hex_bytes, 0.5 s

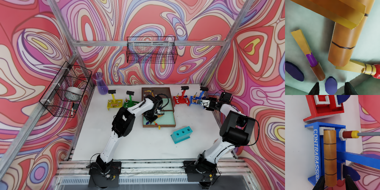R 497 780 570, -19 66 73, 18 -70 69, 28. L 46 845 433, -6 100 -6, 65 -1 -76, 32. Camera 885, -1 77 64, 100 1 0

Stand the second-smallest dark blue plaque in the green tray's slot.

800800800800800800B217F9809808800800800A5A
